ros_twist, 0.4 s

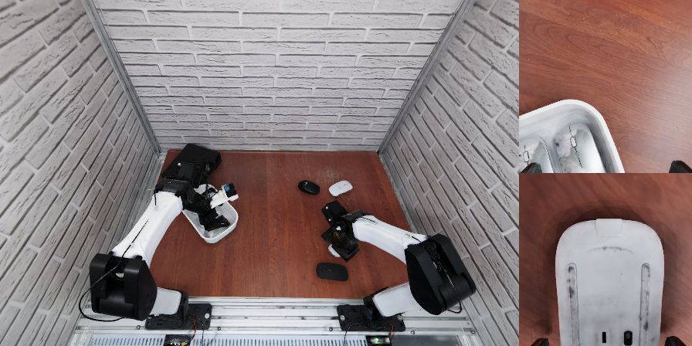R 226 -244 23, 10 -14 -98, -79 -62 1, 73. L 283 180 172, 18 -54 -82, -94 -35 2, 83. Camera -118 60 881, 63 -1 -77, 0 -100 1

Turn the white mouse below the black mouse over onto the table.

right_twist: {linear: {x: 0.000, y: 0.000, z: -0.001}, angular: {x: -0.01, y: 0.00, z: 0.00}}
right_gripper: {position: 0.051}
left_twist: {linear: {x: 0.000, y: 0.000, z: 0.000}, angular: {x: 0.00, y: 0.00, z: 0.00}}
left_gripper: {position: 0.083}
